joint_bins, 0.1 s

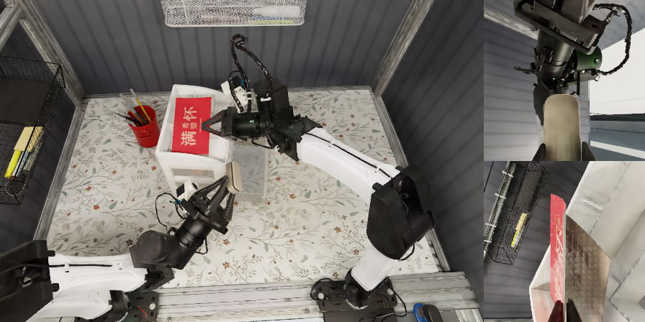R joints 32 99 80 -3 -39 46, 365 57 280, 25 92 -30, 39 -38 -84, 1. L joints -69 74 18 79 -24 -106, 191 10 296, 69 -63 35, 7 54 84, 27. Camera -94 -2 851, 53 -3 -85, -5 -100 0

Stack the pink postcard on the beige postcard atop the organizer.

133 128 139 106 142 125 36 128 128 128 128 128 128 0
